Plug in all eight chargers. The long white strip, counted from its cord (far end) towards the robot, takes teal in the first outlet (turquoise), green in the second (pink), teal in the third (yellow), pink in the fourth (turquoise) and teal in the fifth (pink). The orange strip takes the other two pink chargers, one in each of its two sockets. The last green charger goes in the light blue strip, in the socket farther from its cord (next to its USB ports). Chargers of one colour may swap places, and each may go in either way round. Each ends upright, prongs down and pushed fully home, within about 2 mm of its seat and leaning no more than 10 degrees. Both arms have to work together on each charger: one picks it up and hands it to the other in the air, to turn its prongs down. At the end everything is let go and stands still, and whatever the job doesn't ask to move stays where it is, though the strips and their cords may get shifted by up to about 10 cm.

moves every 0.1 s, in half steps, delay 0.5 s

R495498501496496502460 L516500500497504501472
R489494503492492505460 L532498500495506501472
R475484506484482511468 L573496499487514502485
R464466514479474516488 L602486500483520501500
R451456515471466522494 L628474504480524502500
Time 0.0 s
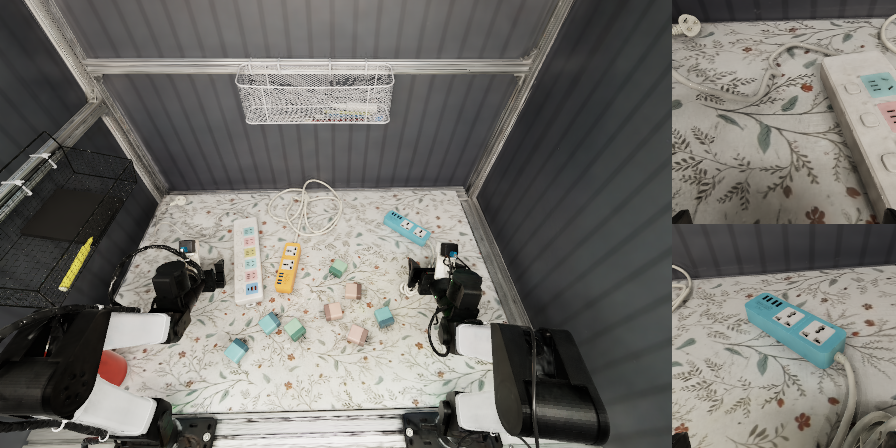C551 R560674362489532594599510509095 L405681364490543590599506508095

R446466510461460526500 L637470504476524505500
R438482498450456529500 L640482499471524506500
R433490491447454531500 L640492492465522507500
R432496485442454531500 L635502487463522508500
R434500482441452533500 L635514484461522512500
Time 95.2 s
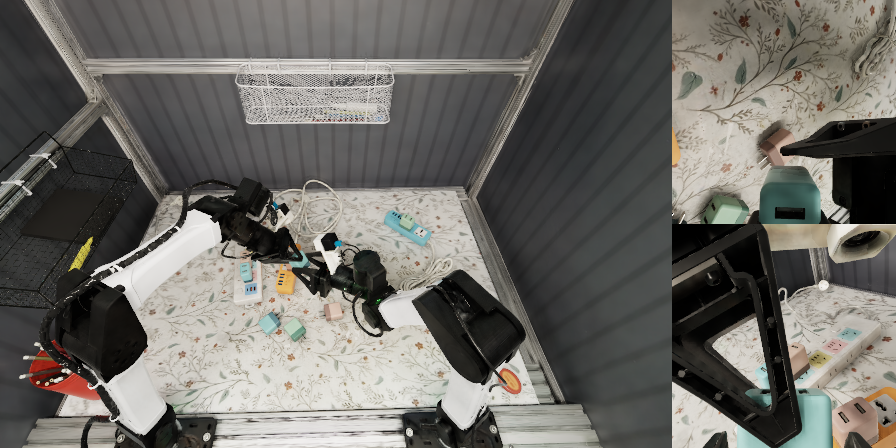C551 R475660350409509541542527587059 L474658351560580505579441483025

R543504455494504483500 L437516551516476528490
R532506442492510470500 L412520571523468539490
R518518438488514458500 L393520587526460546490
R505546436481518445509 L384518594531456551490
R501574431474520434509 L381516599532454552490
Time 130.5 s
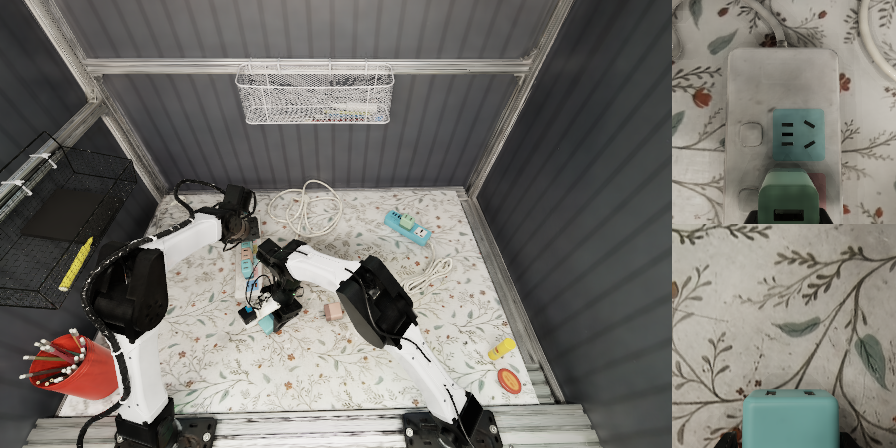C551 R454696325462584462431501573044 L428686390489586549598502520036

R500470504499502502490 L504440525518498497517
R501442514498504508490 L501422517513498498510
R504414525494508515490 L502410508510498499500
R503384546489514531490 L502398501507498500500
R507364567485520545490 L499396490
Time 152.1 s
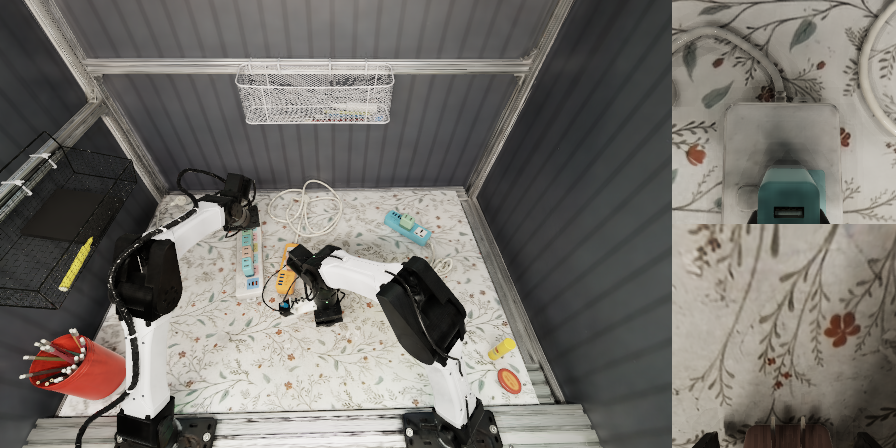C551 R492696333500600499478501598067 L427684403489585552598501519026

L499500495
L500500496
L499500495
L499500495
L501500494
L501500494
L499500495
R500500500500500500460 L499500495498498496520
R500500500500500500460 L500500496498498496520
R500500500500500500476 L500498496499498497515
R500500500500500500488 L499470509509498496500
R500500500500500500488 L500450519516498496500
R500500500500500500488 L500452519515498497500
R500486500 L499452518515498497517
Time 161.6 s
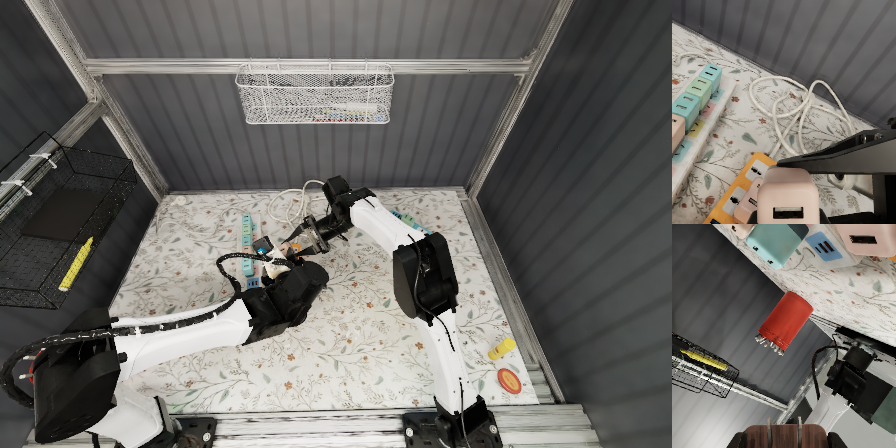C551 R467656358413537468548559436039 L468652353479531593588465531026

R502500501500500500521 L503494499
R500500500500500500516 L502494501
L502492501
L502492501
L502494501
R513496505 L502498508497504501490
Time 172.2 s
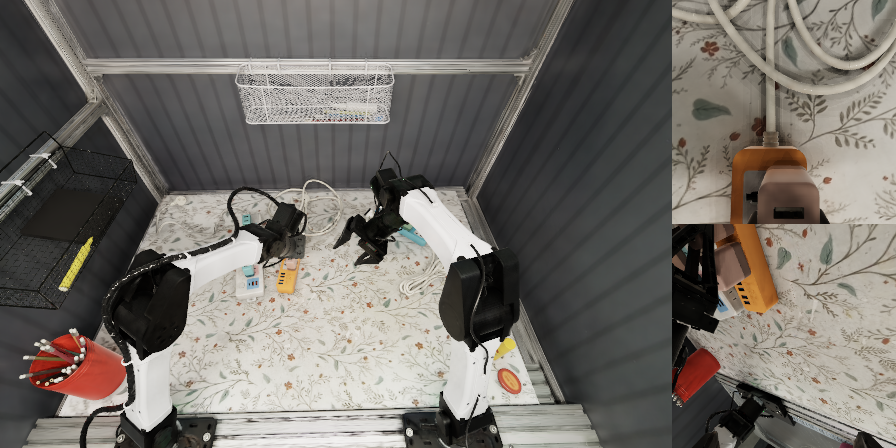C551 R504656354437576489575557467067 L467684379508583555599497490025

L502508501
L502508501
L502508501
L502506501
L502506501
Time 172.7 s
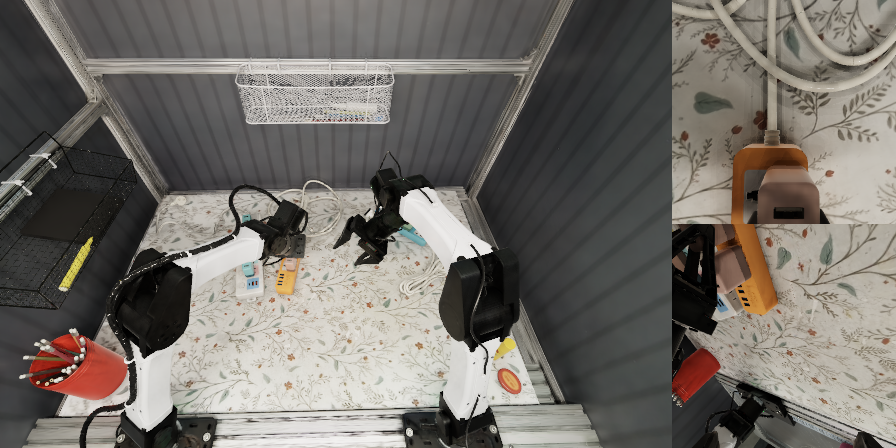C551 R504656354437576489575557467067 L466684379506585552600499490025

L500506500
L501506498
L501506498
L500506500
L501506498
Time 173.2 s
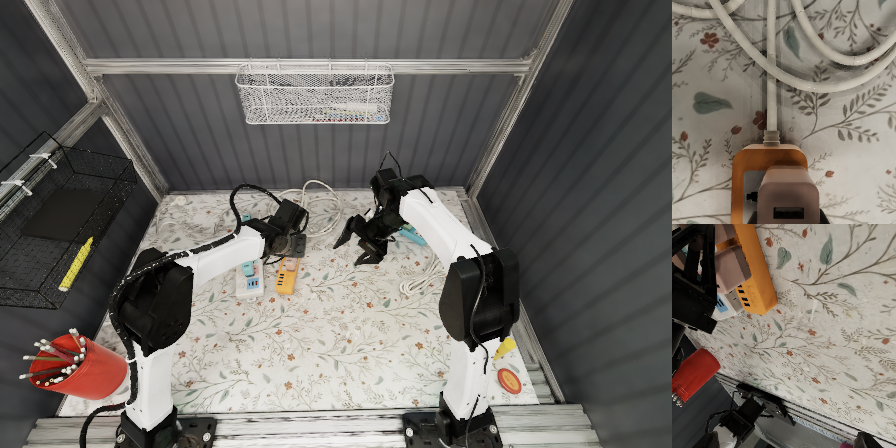C551 R504656354437576489575557467067 L467684379506586551600499490025

L500506500500500500520
L500506500500500500520
L501504498500500500515
hold
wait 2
L499490497
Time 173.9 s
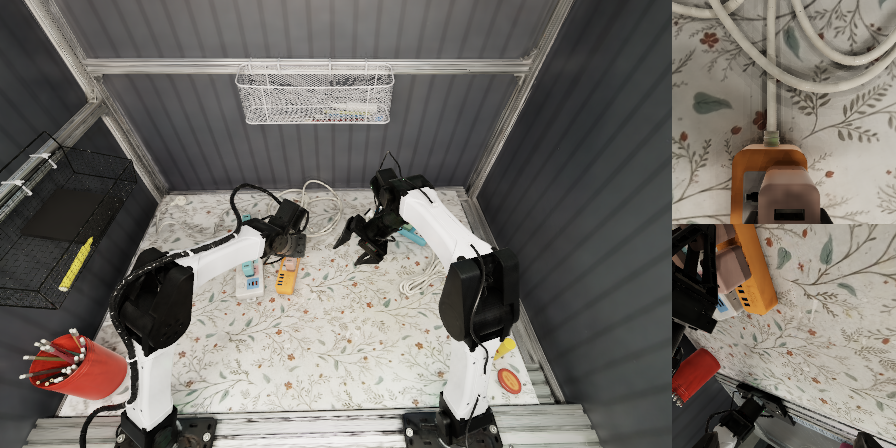C551 R504656354437576489575557467067 L467684379506586550600499490036

L499482497
L499462495
L500442493
L498418492
L501396491
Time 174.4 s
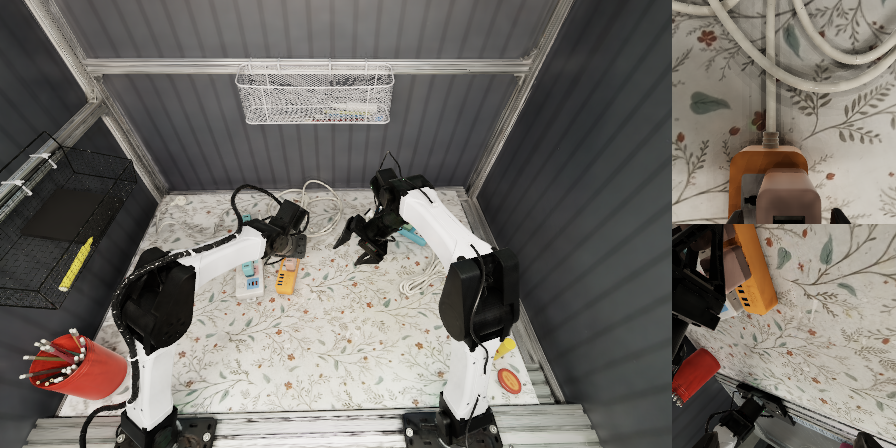C551 R504656354437576489575557467067 L467685379506586550600499490044

L499390486
L498390480
L496406479
L494422478
L495444481
L497454485
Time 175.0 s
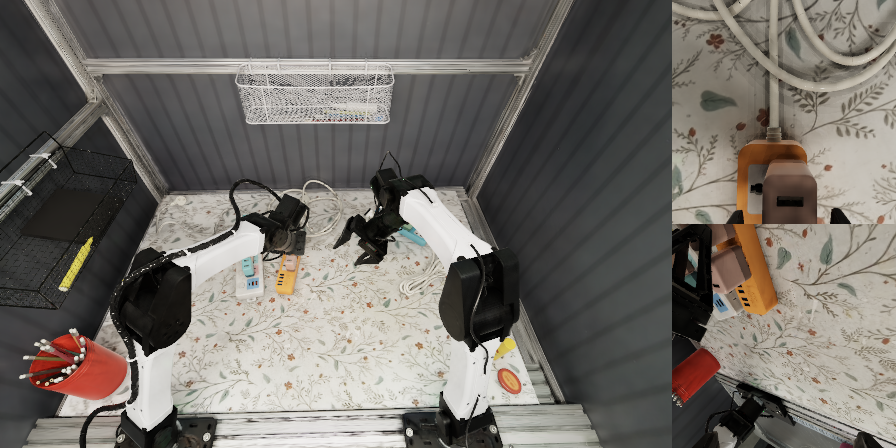C551 R504656354437576489575557467067 L466680379505587549600500491044

L500458488
L502456492
L504456493505500499500
L503454495506500497500
L504458498506500497500
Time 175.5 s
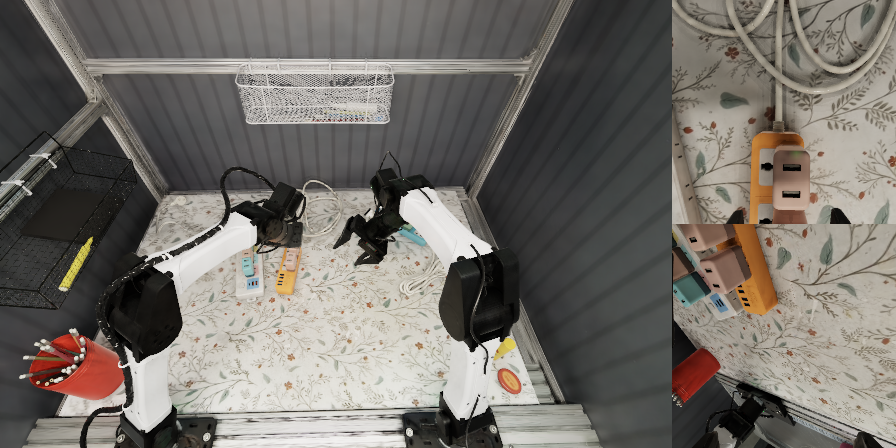C551 R504656354437576489575557467067 L465670377505587549600500491044

L500468500
L499488502
L498504499
L497512498
L498512499
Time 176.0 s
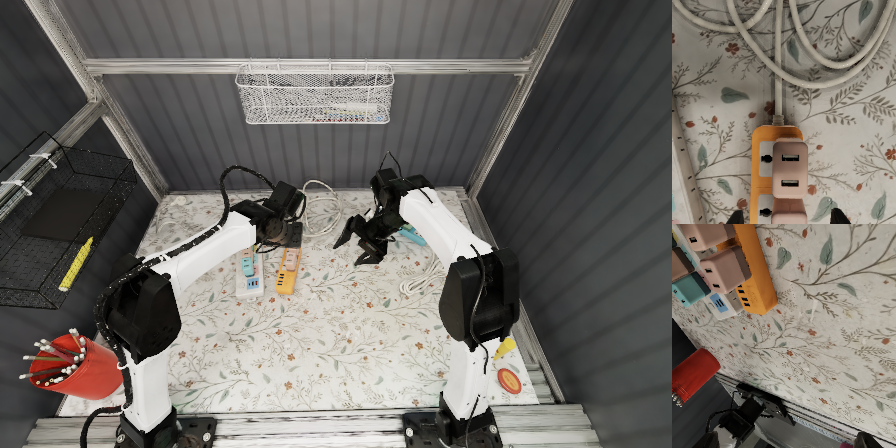C551 R504656354437576489575557467067 L466668376505587549600499491044

L497510501
L498510499
L500510500
L500510500
L500510500
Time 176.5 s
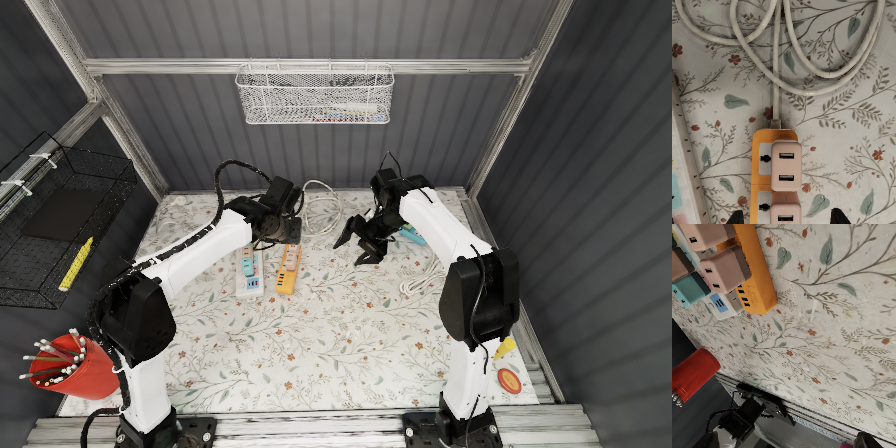C551 R504656354437576489575557467067 L466664376506586551600498491044

L500510500
L500510500
L500510500
L500510500
L500510500
L500508500
L500508500
L500508500
L500506500
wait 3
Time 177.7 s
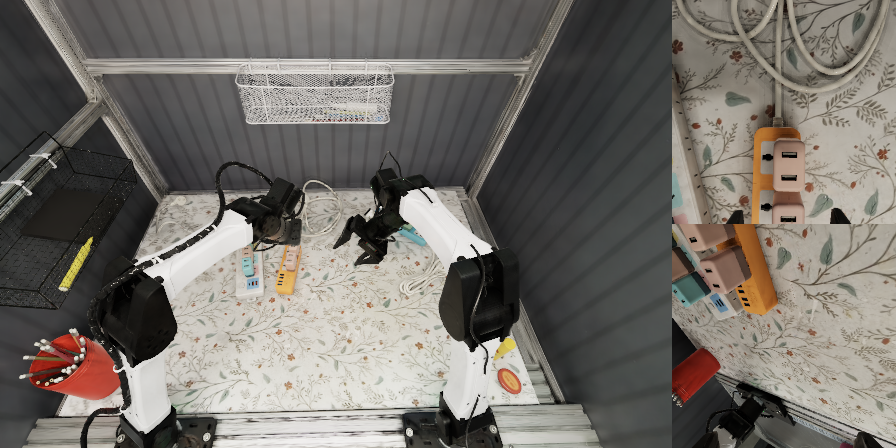C551 R504656354437576489575557467067 L466665376505586550600499491044

done
